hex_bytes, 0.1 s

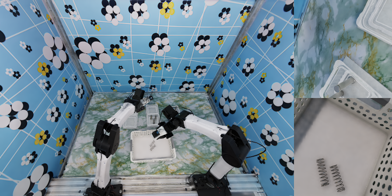R 72 747 334, -59 79 -15, -50 -20 84, 26. L -54 737 583, 5 78 62, 45 54 -71, 15. Camera 878, 1 75 66, 100 -1 0

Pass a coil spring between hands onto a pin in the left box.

8097F68038127E67F6B677F680180B80280A805FFF
